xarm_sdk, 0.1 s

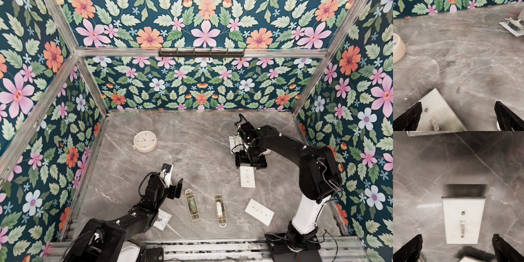R 311 -191 77, -4 0 -100, -17 -99 0, 86. L 291 161 84, 80 -37 -48, -42 -91 1, 91. Camera -108 106 923, 61 -8 -79, -11 -99 2
right.set_servo_cartesian([311.2, -190.7, 77.2, 179.8, 2.0, -9.6])
right.set_gripper_position(800)
left.set_servo_cartesian([291.5, 161.0, 83.9, 179.3, -61.5, -24.2])
left.set_gripper_position(845)

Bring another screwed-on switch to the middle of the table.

right.set_servo_cartesian([287.7, -191.3, 70.9, 180.3, 9.4, -10.0])
right.set_gripper_position(805)
left.set_servo_cartesian([291.5, 161.0, 84.0, 179.3, -61.5, -24.2])
left.set_gripper_position(850)
